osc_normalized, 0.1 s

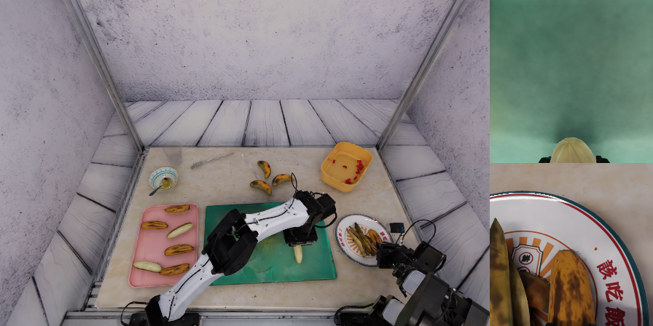R 239 -399 41, 79 -1 -62, -1 -100 0, 16. L 248 -107 41, 2 -1 -100, 8 -100 1, 24. Camera -133 63 888, 66 1 -75, 0 -100 -1

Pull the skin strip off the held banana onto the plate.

[0.000, 0.000, 0.000, 0.000, 0.000, 0.000, 0.68, -0.002, 0.000, -0.005, 0.002, 0.005, 0.000, 0.47]
